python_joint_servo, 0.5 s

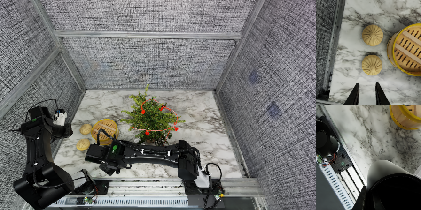R joints 83 118 111 -63 8 22, 79 167 153, 17 33 -93, 87 -49 -1, 7. L joints 34 69 63 -63 9 21, 230 428 177, 39 7 -92, 19 -98 1, 25. Camera -138 -51 860, 64 -1 -77, -1 -100 1
right.servo_j([1.445, 2.053, 1.938, -1.098, 0.145, 0.377])
right.gripper.move(0.007)
left.servo_j([0.596, 1.197, 1.107, -1.107, 0.155, 0.366])
left.gripper.move(0.025)

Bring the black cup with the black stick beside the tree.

right.servo_j([1.371, 2.223, 2.063, -1.085, 0.134, 0.355])
right.gripper.move(0.000)
left.gripper.move(0.026)
